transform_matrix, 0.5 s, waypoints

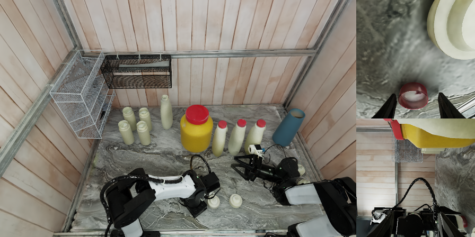R 261 -100 178, 33 94 2, 0 2 -100, 62. L 131 74 20, 0 -1 -100, -79 -62 1, 57. Camera -139 101 911, 66 4 -75, 3 -100 -3
right matrix: 0.945 0.004 0.327 0.261 -0.327 0.025 0.945 -0.100 -0.004 -1.000 0.025 0.178; gripper: 0.062
left matrix: 0.617 -0.787 -0.002 0.131 -0.787 -0.617 -0.010 0.074 0.006 0.008 -1.000 0.020; gripper: 0.057

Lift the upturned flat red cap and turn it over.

right matrix: 0.974 0.005 0.227 0.240 -0.226 0.067 0.972 -0.092 -0.010 -0.998 0.066 0.180
left matrix: 0.616 -0.788 0.003 0.133 -0.788 -0.616 -0.009 0.077 0.009 0.003 -1.000 0.015; gripper: 0.056
